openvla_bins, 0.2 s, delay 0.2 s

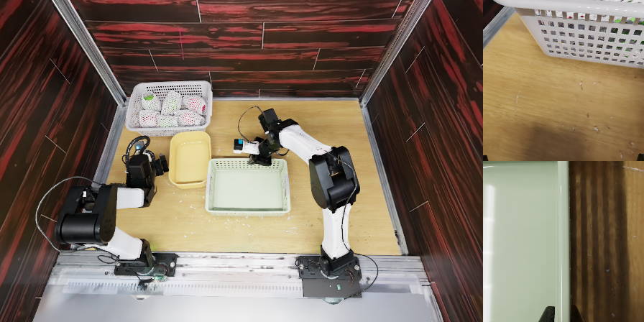R 35 1 961, -51 42 75, 2 -86 50, 6. L -361 -9 983, -25 -50 83, 96 -21 17, 89. Camera 916, -2 -49 -87

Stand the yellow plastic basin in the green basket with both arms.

130 128 127 128 127 128 0 128 128 128 128 128 128 255
